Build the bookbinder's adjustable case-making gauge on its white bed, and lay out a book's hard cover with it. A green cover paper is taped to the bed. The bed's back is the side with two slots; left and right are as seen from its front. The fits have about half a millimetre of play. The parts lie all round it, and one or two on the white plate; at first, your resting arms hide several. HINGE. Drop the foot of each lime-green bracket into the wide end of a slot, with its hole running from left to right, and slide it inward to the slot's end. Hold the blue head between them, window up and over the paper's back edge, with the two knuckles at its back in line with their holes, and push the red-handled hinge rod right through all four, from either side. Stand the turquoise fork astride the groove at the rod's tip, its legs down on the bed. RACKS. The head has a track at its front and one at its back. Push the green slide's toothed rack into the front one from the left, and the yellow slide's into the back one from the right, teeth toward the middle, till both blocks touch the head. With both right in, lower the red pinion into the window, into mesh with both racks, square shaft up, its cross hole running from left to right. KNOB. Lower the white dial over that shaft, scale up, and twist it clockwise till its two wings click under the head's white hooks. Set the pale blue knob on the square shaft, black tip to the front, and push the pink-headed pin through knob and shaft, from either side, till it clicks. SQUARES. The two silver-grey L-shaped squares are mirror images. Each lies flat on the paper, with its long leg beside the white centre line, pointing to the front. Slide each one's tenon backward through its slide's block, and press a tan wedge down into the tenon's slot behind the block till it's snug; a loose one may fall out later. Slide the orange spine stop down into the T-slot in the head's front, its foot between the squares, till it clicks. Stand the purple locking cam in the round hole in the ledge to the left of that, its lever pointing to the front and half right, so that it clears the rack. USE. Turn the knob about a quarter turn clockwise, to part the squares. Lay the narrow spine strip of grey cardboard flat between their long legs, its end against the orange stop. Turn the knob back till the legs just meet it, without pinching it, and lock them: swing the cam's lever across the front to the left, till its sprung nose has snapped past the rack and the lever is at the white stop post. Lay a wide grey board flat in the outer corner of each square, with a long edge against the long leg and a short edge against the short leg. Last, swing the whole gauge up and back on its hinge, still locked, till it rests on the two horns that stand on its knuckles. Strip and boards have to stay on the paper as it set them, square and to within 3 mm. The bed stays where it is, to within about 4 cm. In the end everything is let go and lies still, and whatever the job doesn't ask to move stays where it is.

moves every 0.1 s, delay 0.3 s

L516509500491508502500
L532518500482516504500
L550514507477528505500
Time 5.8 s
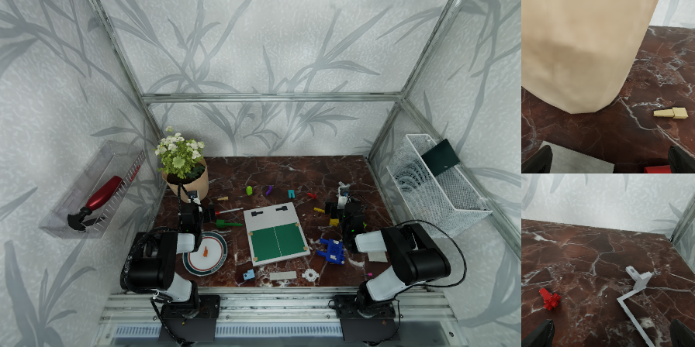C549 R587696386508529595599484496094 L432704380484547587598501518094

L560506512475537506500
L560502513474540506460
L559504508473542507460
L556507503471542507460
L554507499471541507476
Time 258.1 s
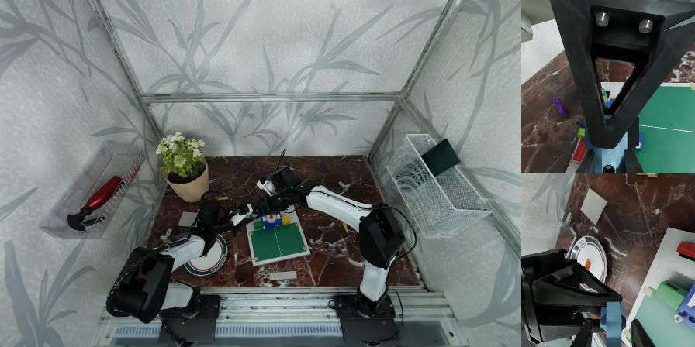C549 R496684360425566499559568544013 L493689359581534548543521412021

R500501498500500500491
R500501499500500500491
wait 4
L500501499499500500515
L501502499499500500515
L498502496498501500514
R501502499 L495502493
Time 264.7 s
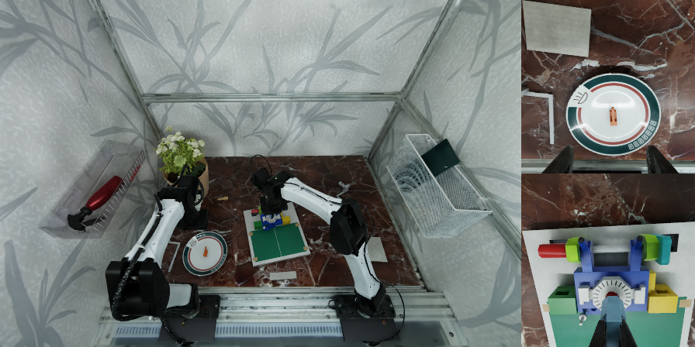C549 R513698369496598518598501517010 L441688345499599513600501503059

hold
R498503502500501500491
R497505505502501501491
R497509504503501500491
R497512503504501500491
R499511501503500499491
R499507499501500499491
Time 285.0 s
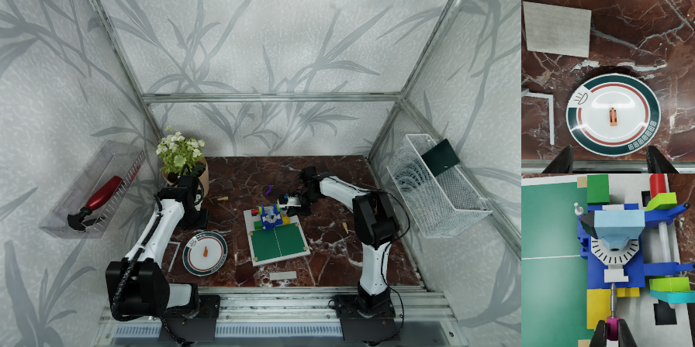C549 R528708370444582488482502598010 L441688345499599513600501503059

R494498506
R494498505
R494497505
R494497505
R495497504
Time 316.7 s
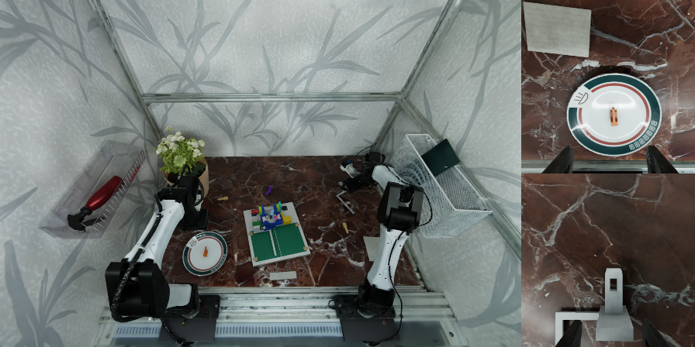C549 R608714414478590537586500550048 L441688345499599513600501502059

R501500500500500499470
R501500500500500499473
R501499500500500499473
R500500500500500499473
hold
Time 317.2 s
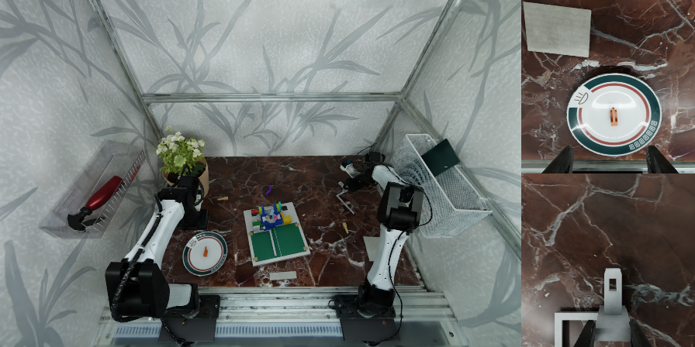C549 R608714414478590537586500550027 L441688345499599513600501502059

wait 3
R501491499500501500490
R501483499499503500490
R487472488501506500490
R473460477503509500490
R457461461504511501490
R449461458507512501490
R449469458508514501490
R451477458508516501490
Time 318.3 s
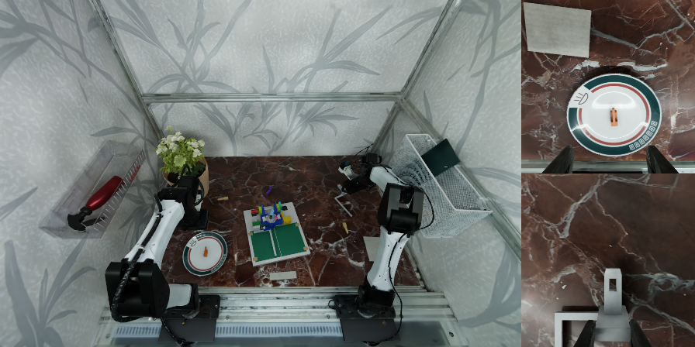C549 R602713408480592534589502546027 L441688345499599513600501502059

R453482458507518502490
R453483457506519502490
R453482458507519502490
R453483457507520502490
R454484456506520502490
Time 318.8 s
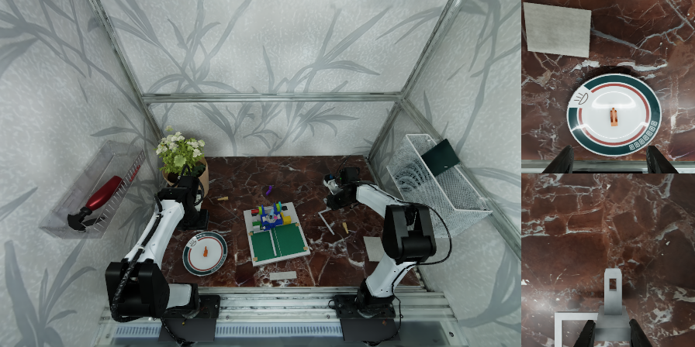C549 R578709383485593535593501537028 L441688345499599513600501502059

R455486455506521502490
R453487456505519503490
R453489454505518503490
R454492462504513503490
R456494471504509504490
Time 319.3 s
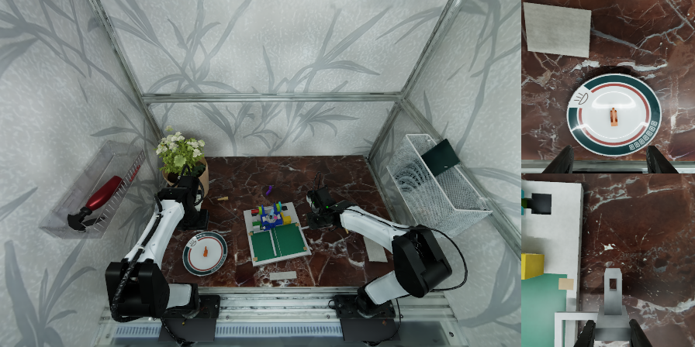C549 R554707360490592539596500526027 L441688345499599513600501502059

R469498493504507503490
R478501512504505502490
R488499523504505502490
R493495525504504503490
R497494520504504503490
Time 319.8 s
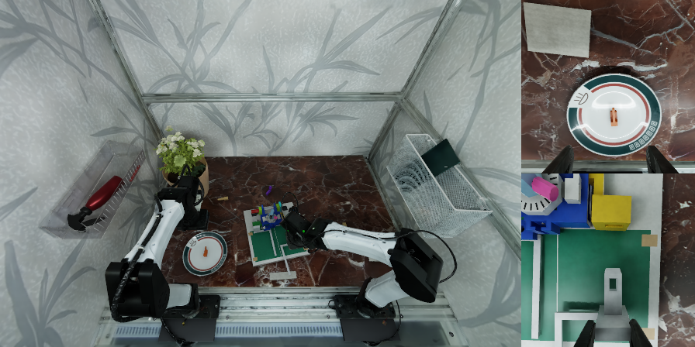C549 R535710344491592539597499523027 L441688345499599513600501502059

R499494516503503502490
R499494512503502502490
R499494512503502501490
R499494512503502501490
R499494512503502501490
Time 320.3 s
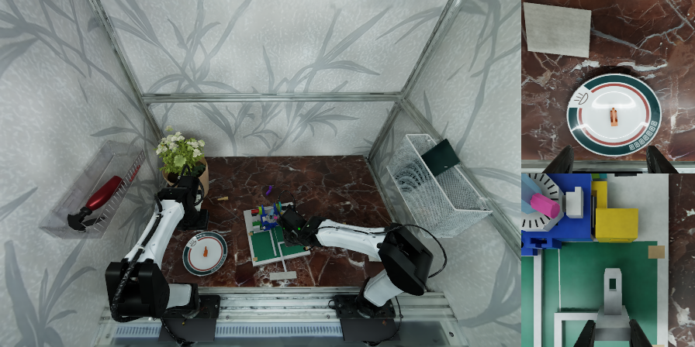C549 R534710347491591540598500521027 L441688345499599513600501502059

R499494510503502501490
R499494507
R498494505
R498495503
R498496502
R500498500
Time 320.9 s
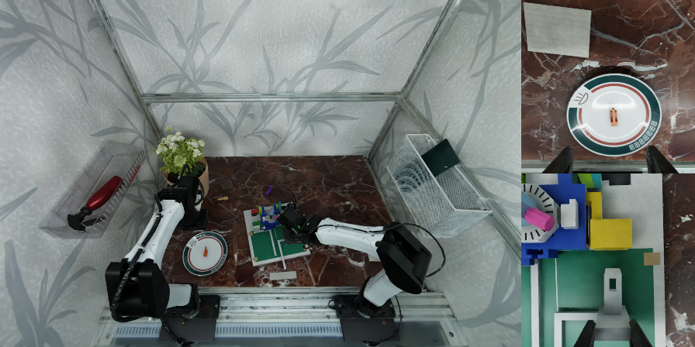C549 R534710349492591541598500519027 L441688345499599513600501502059

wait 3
R499499502
R498500504500499501490
R497501506
R497502507
R497504506
R497506506
